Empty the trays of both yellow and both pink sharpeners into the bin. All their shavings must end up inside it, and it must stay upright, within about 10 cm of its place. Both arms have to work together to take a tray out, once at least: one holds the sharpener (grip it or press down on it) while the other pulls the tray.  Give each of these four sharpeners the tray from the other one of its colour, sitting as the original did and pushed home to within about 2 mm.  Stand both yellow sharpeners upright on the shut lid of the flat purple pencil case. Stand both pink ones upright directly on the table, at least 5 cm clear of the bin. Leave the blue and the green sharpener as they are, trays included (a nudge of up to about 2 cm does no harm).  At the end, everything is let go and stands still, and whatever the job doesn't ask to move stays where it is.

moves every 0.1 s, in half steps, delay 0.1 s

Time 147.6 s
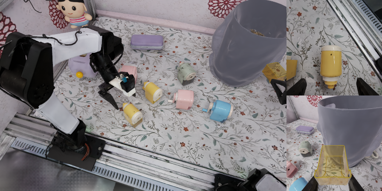C558 R604619335472534590596505528047 L475645334542577452427497432075

R529634479506496492490 L508484493494498494500
R513616488510492491490 L505490494
R507602496514492490490 L501494498
R502570501515492489490
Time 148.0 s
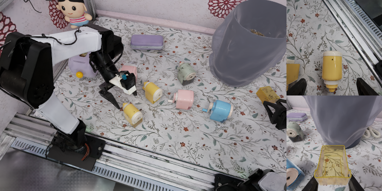C558 R609644330474538589596509525047 L476643333545574449427498432075

R501542504515492489490
R502508506515492489490
R499494504514494491490
R491492499510494497490
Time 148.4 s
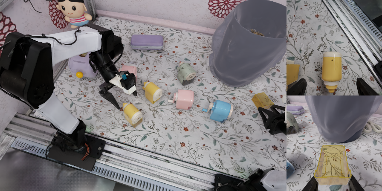C558 R610653331475536590596503526047 L477643333545573449427497431075

R488498495505494503490
R486500494504494505490
R486500494502494508490
R488502493502496506490
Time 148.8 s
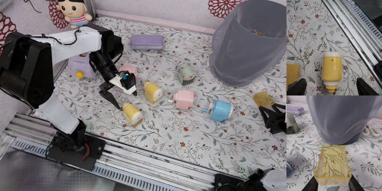C558 R610652331475534590596500527047 L477643333545573449427497431075

R490502495502498506490
R493504496
hold
hold
